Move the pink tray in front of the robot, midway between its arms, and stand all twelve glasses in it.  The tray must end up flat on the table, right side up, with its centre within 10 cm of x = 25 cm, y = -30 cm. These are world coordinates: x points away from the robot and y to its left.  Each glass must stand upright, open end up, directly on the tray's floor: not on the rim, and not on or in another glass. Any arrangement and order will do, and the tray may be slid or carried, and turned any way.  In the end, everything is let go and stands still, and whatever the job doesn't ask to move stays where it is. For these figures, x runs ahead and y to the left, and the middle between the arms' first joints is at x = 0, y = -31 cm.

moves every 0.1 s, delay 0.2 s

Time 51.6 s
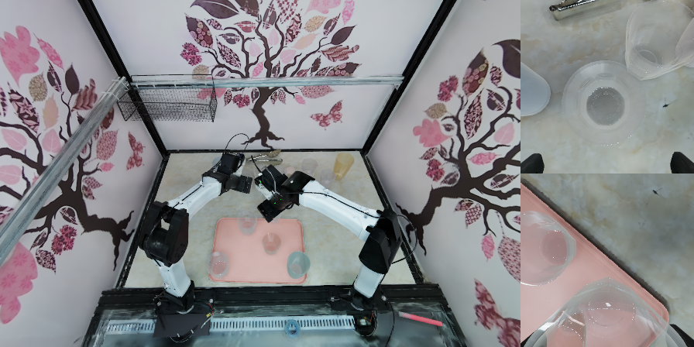C551 R508680349480595525575499566082 L475689388520580557594500467090

R499496499
R500497499
R500497500
R500498500
hold
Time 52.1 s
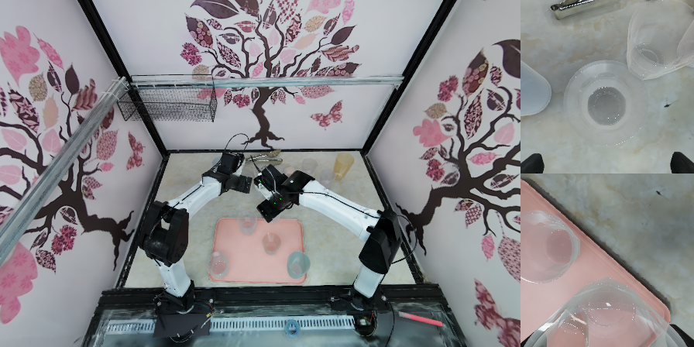C551 R508679348479595524575500566082 L475689388520580557594500467090

hold
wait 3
R500506500 L501504504
R500512500 L503509508
R500529499 L506518517
R500544498 L508525525
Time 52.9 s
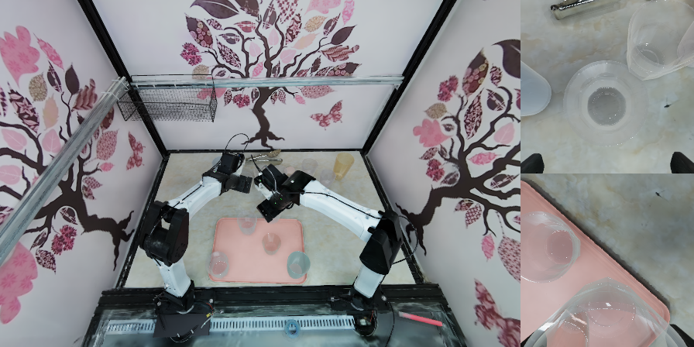C551 R508678348478594525575500566082 L475690389520580557594500467090

R499554499 L510527529
R495554503 L510527530
R493544506503500503500 L508518525503501499500
R492538508503501503500 L506510521503501498500
R493532507 L503501514503500498500
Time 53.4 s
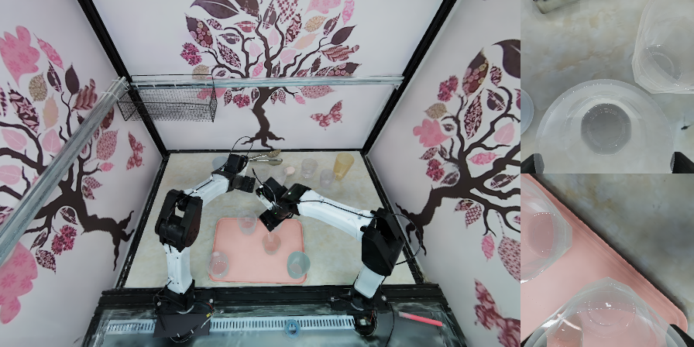C551 R509695346479595524574500567082 L478704398519582554594500467090

R494529506 L502497509503500498500
R497525504 L501497504
R499522502 L501498502
R501520500 L501498502501501499495
R502519500498501497500 L501499501501501499495
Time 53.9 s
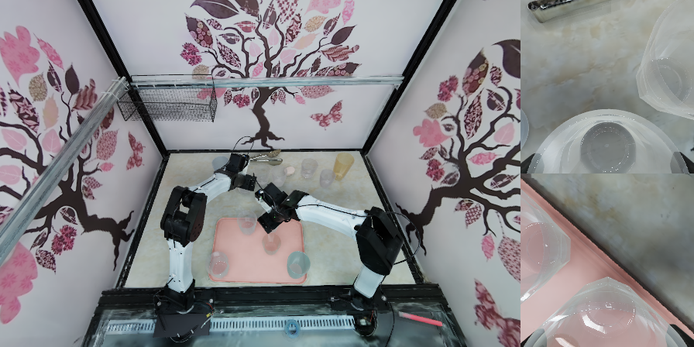C551 R507699348476593527574500567082 L479704401519581556595500468090

R503520499497501497500 L501499501501501499492
R503520498497501497500 L500499501501501500492
R503518498497501497500 L499500500500500500492
R503510499 L500500499500501500495
R500502501 L501500499500501500495
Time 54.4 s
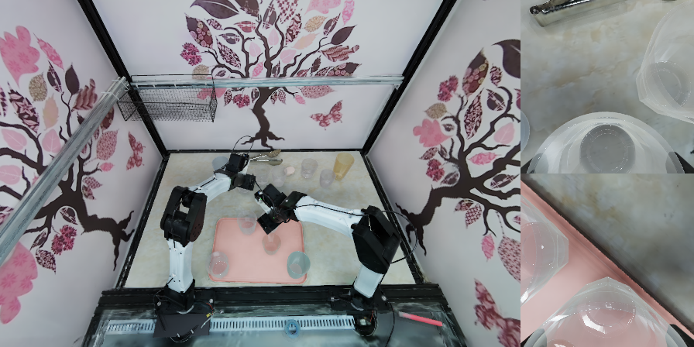C551 R507703348477594526574500567082 L479704401519580557595500468083

L501500499500501500506
hold
R500499501501500500514 L501497498
R500499501501500500509 L501493497
R501492500500500500507 L501484494
